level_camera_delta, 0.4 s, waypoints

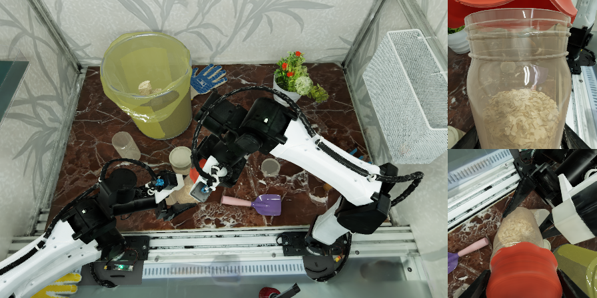R -35 605 253, -46 88 -8, -79 -37 48, 65. L -88 702 239, 89 36 28, 29 4 -96, 70. Camera 887, 1 89 46, 100 -1 0

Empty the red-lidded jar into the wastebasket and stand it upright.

R507491500507482500459 L499499501501500500460
